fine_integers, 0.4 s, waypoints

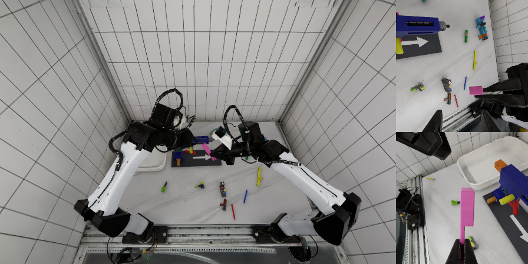R 253 -6 310, 16 85 -51, 92 -32 -24, 3. L 268 84 368, 34 -62 -71, -15 -78 61, 35. Camera -120 61 893, 65 0 -76, 0 -100 0
25335,-554,30974,-19040,-11637,-8533,325,26819,8392,36820,24134,-390,4949,3499

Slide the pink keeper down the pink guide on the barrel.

25309,-577,30930,-19058,-11632,-8504,0,26112,6651,37191,23899,114,4040,3486
